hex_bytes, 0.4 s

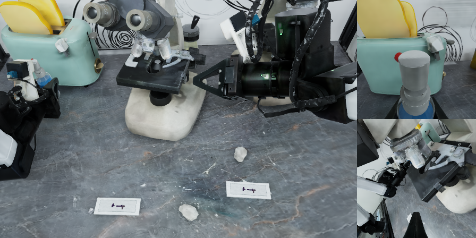R 35 341 396, -87 32 37, 49 68 55, 0. L -331 451 524, 6 0 100, 100 3 -6, 34. Camera 553, -1 75 66, 100 2 0

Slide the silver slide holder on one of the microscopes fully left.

8A08C582B6AA93EB39FF97797FB8038117FB801FFF
